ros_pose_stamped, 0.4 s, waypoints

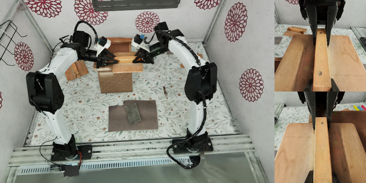R 387 -41 251, -2 88 -48, 100 -2 -6, 19. L 389 61 251, -3 -95 -30, -100 1 7, 19. Camera -186 -29 861, 53 -2 -85, -6 -100 -2
right_pose: {position: {x: 0.3873, y: -0.0410, z: 0.2506}, orientation: {x: -0.625, y: -0.592, z: -0.343, w: 0.375}}
right_gripper: {position: 0.0192}
left_pose: {position: {x: 0.3890, y: 0.0609, z: 0.2515}, orientation: {x: 0.580, y: -0.561, z: 0.395, w: 0.439}}
left_gripper: {position: 0.0194}

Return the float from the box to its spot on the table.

right_pose: {position: {x: 0.3863, y: -0.0407, z: 0.2504}, orientation: {x: -0.625, y: -0.592, z: -0.343, w: 0.375}}
right_gripper: {position: 0.0000}
left_pose: {position: {x: 0.3900, y: 0.0606, z: 0.2506}, orientation: {x: 0.582, y: -0.560, z: 0.392, w: 0.441}}
left_gripper: {position: 0.0551}
